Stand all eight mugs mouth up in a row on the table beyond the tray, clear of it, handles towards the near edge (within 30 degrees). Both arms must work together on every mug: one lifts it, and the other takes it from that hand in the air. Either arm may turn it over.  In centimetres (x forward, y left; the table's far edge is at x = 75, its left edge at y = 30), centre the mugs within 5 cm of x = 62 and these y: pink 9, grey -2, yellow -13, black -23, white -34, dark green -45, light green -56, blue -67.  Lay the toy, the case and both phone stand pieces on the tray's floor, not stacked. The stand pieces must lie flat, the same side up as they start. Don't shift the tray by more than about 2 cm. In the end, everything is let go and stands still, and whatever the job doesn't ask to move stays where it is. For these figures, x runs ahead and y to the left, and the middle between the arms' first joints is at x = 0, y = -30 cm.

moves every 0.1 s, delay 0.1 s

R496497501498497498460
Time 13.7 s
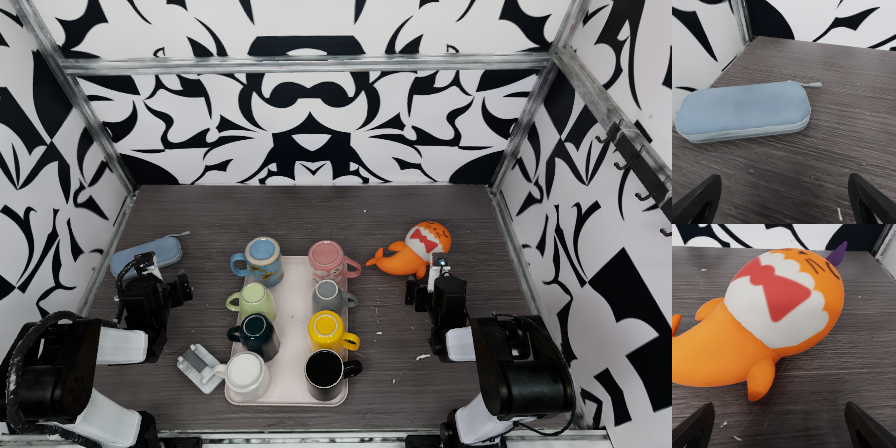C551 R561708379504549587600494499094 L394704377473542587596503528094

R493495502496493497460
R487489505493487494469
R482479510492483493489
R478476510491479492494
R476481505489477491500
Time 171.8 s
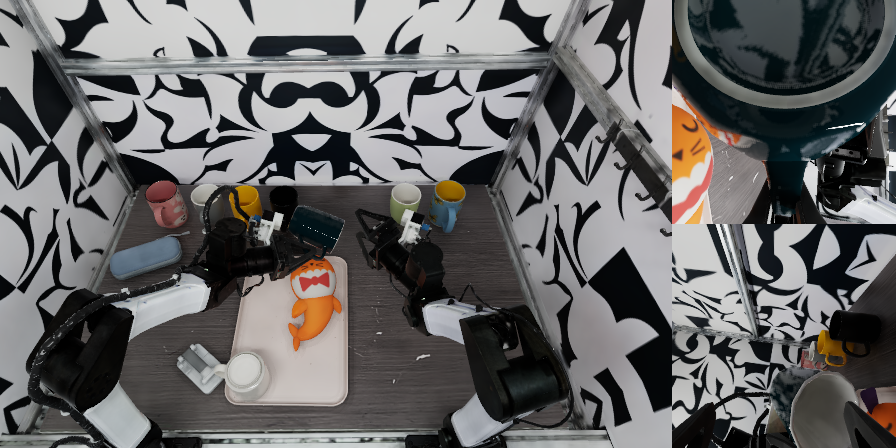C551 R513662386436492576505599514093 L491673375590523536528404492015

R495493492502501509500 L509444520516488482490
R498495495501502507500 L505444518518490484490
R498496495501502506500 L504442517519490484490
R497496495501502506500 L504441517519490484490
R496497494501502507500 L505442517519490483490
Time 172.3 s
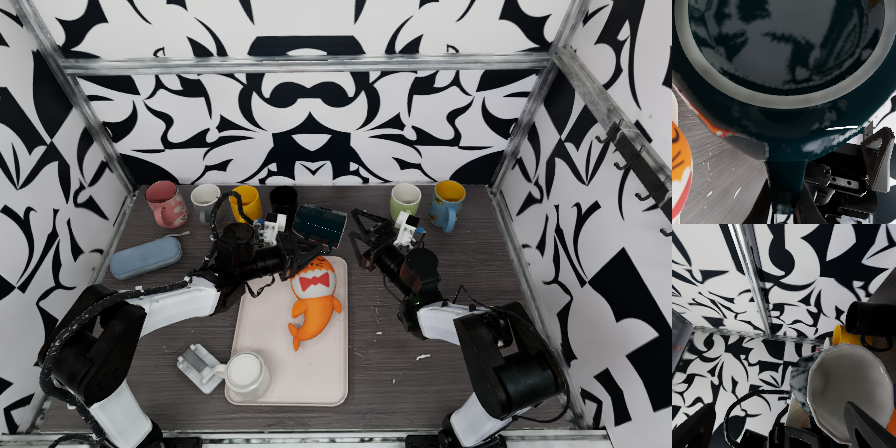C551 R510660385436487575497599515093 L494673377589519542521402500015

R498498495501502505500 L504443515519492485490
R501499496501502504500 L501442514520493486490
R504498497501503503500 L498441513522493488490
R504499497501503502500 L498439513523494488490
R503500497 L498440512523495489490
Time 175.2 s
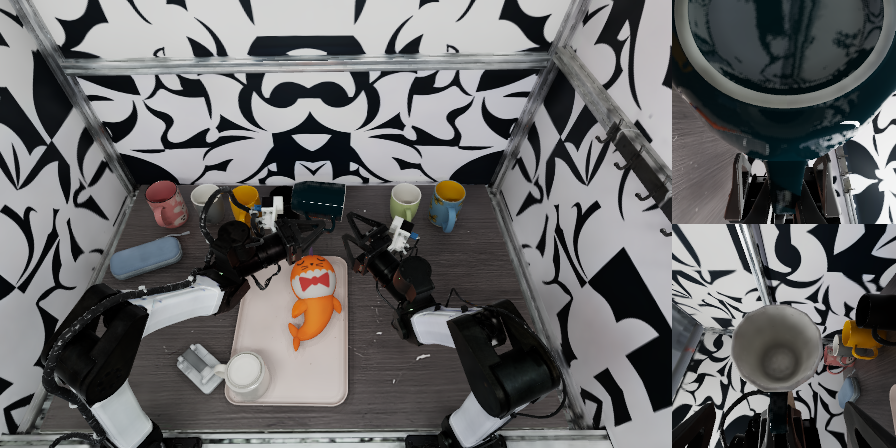C551 R504658382436482575492598517093 L496659381587499550509402483015

R479502522499503499500 L500502500
R487506525498504498500
R492507526497504497500
R492506527498503497500
R493506524498502497500
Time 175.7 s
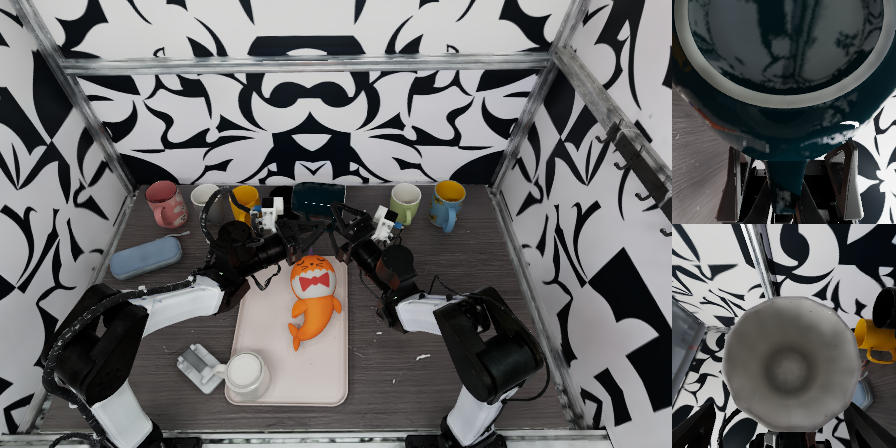C551 R498655389437480575490598518093 L496659381587500550509402484015

R495508521497502497500
R497509520497502497500
R498508519498502497500
R498507519498502497500
R499506519499502497500
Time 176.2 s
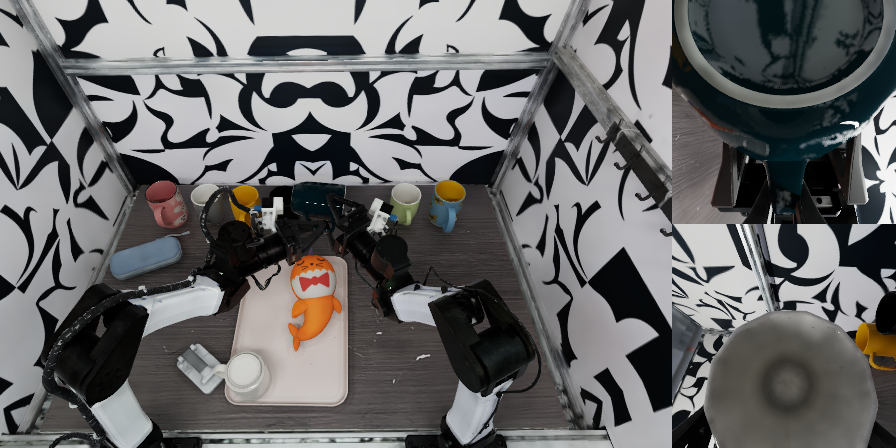C551 R496655393436481575491598517093 L496659381587500550509402484015

R500505519499502498500
R501506516
R501506513
R500506510
R500506510
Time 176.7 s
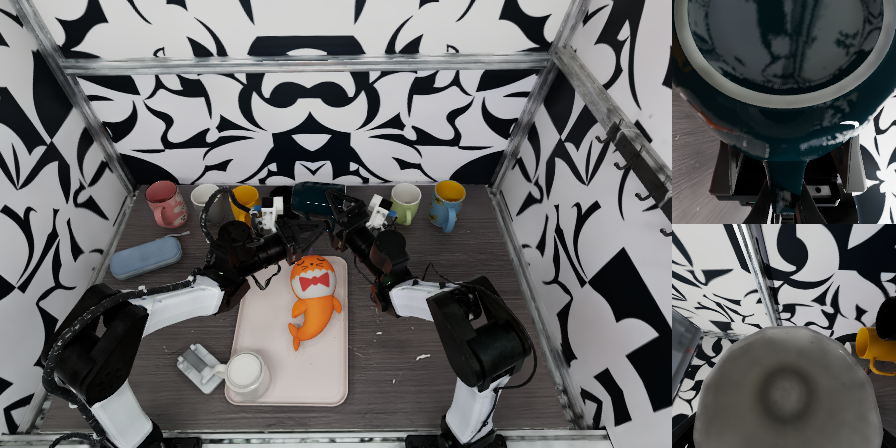C551 R496655395437481575491598517093 L496659381587500550509402484015

R500506510
R500506510
R500506508
R500506505
R500504502
R500502501
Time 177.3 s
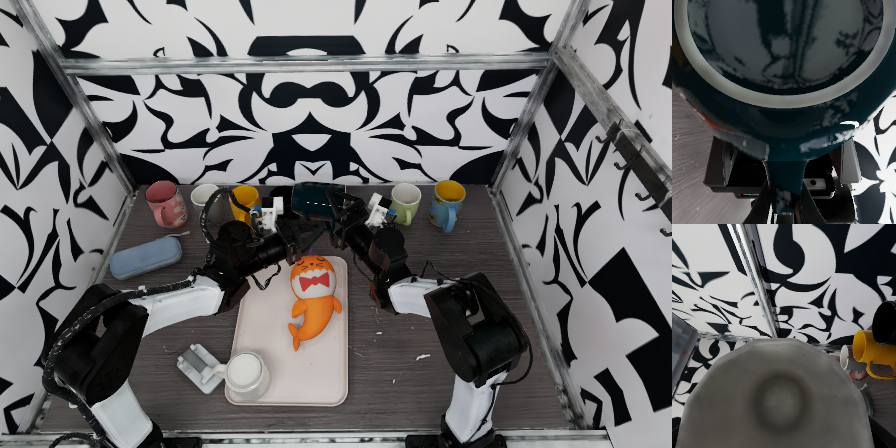C551 R496657397437483576492598516093 L496659381587500550509402484015

hold
hold
hold
R501498501500500500473
R501498502500500500473
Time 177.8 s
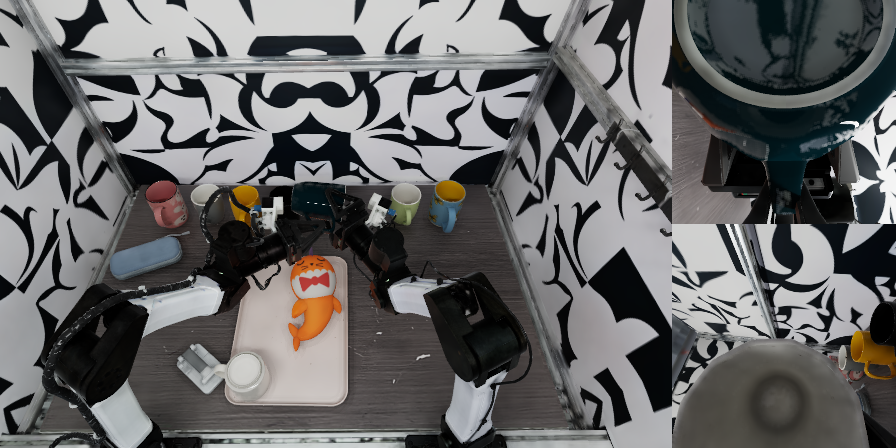C551 R496657397437483576493598516083 L496659381587500550509402484015

R500499502499500500484
R501499501500500500484
R501499501500500500484
R501499501
R501499501
R501498501
R501499501
R501499501
R501499501
R501499501
hold
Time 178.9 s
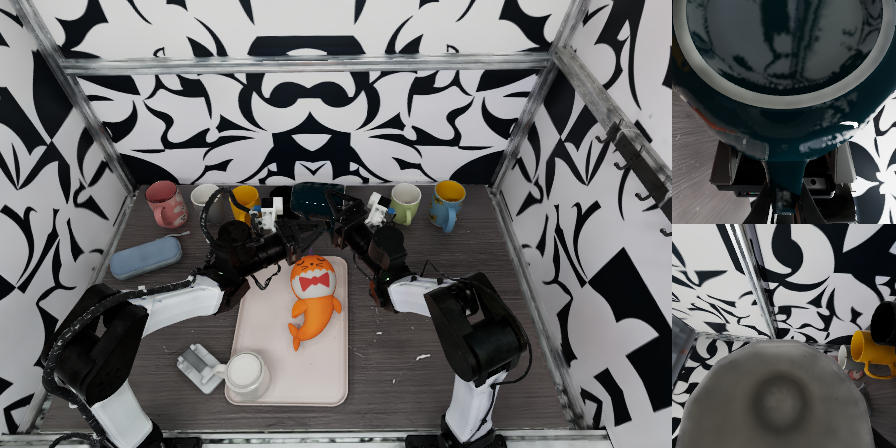C551 R496656397437483576493599516083 L495659382586500550509402484015

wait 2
L500500500500500500529
L500500500500500500529
R501499500 L500501500499500500524
R500491498 L500507501497499501500
R500491498503500501490 L500507501497499501500
R500491498503500501490 L500507502496499501500
R500491498 L500507502497499501500
R511491504 L488507495497499501500
R521491510 L477508488497499501500
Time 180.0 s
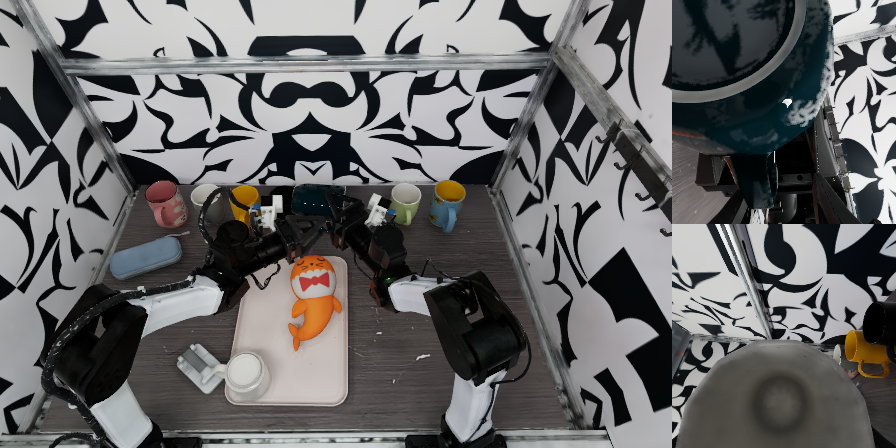C551 R496659398437486576494599513083 L495657381587498550508402481044

R524494518501501495490 L468511479500502505500
R521497523500501488490 L463514476503504509500
R509500521499499481490 L470523477506508516500
R500503518498496477490 L478537476505511521500
R497507516497496474490 L484547475504513525500
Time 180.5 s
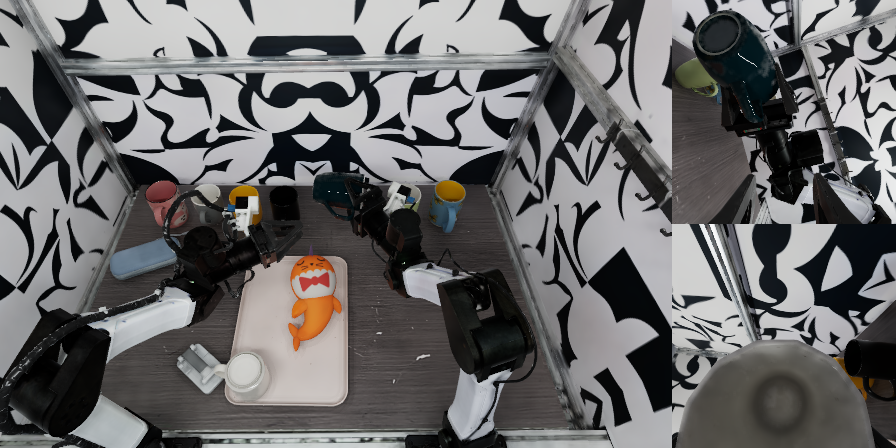C551 R508659409442496581509599511083 L483652373589496546514407467044

R497509516496495473490 L484555474503514526500
R500511518496496472490 L483556472503514527500
R502513519495497472490 L482556471503514527500
R502518519494497471490 L481556469503515526500
R502521518493497471490 L480556468503515526500
